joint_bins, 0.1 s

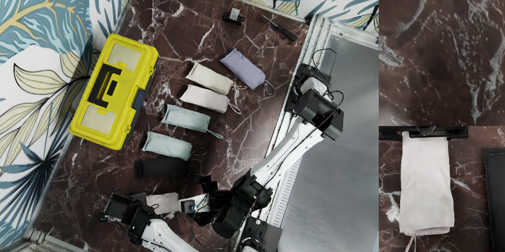R joints 72 127 103 -26 34 34, 261 206 120, 68 34 -64, 44 -90 -2, 94. L joints -3 114 79 -38 -13 -31, 428 317 33, 27 20 -94, 49 -87 -4, 66. Camera 312 72 909, 4 -11 -99, -94 -35 0

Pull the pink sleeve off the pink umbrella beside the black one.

128 128 126 131 128 127 255 129 128 129 127 128 128 68
